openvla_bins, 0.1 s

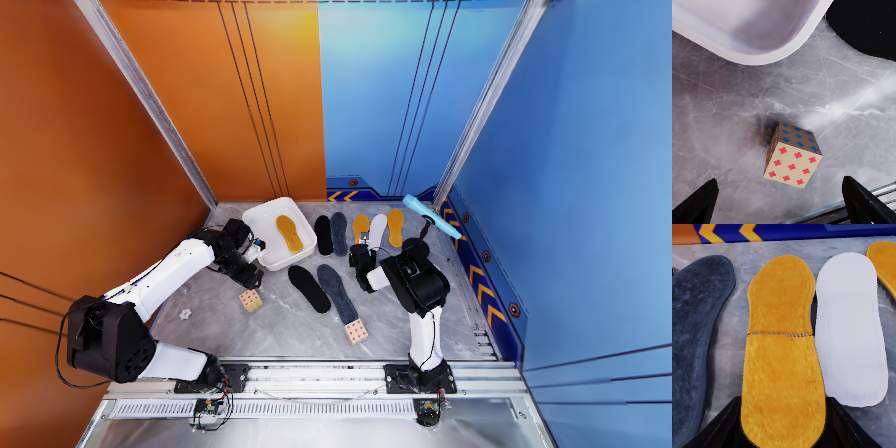R 111 115 914, 8 -32 94, 100 6 -6, 57. L -300 186 720, 3 60 80, 88 36 -30, 91. Camera 788, -1 -65 -76

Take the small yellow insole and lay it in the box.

120 127 120 131 125 123 129 130 124 128 129 122 119 255
